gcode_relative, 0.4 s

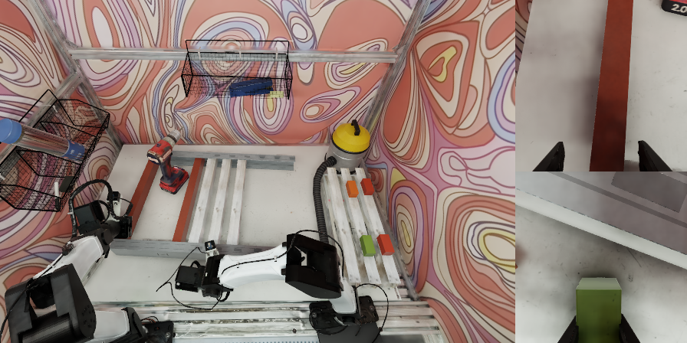R 139 67 25, 34 4 -94, 18 -98 3, 29. L 348 398 83, 67 10 -74, -3 -99 -16, 57. Camera -118 -16 872, 63 -8 -77, -12 -99 1

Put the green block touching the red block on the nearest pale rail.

T1 G91 G1 X17.7 Y-40.0 Z60.3 A-0.1 B0.3 C-0.2 S0.0
T2 G91 G1 X0.0 Y0.0 Z0.0 A0.0 B0.0 C0.0 S58.4
